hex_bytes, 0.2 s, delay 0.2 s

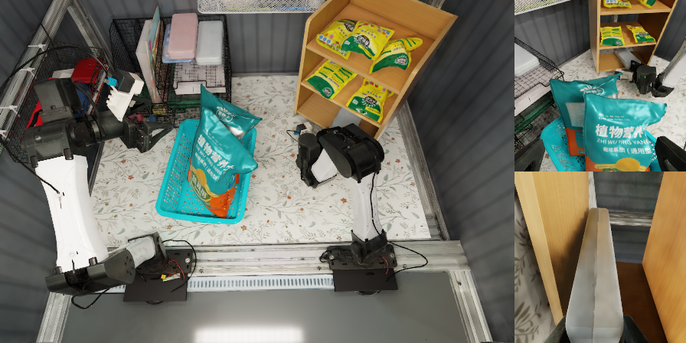R 263 876 605, 69 11 72, 6 -99 10, 37. L -239 540 429, 69 42 59, 66 -2 -75, 90. Camera 936, -2 89 46, 100 2 0

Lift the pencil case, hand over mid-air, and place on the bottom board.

7FD80480280080080066A800800800800800800000
